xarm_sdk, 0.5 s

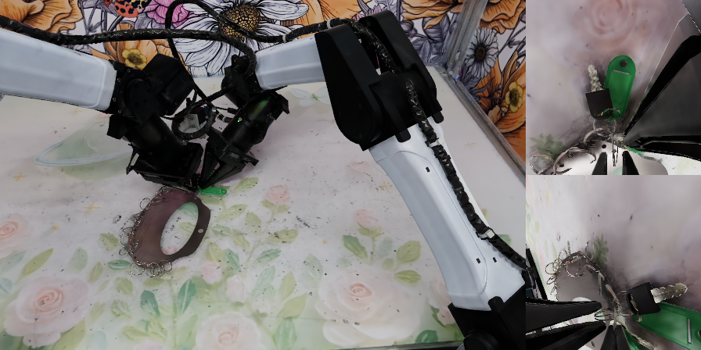R 345 46 23, -39 66 -65, 41 -50 -76, 1. L 332 74 29, 17 -23 -96, -40 -90 15, 12. Camera -137 -39 512, 71 -3 -71, -6 -100 -2
right.set_servo_cartesian([345.4, 46.0, 23.3, -130.4, -4.4, 34.2])
right.set_gripper_position(13)
left.set_servo_cartesian([332.4, 74.5, 28.8, 171.0, -14.2, -21.8])
left.set_gripper_position(108)

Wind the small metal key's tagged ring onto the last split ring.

right.set_gripper_position(0)
left.set_servo_cartesian([332.7, 74.3, 30.2, 171.0, -14.5, -21.8])
left.set_gripper_position(17)
